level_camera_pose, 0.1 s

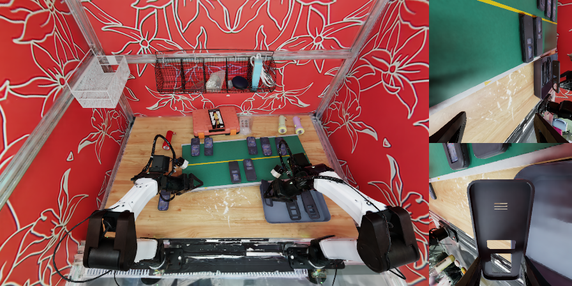R 214 773 308, -61 80 -3, 80 60 -3, 46. L -100 769 359, 73 65 21, 68 -73 -9, 76. Camera 864, -2 79 61, 100 2 0
R553693327439580497580560497046 L475692340573565521568427491076

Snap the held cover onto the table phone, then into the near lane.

R543687332418557499557582500001 L487687341589544512545411492077
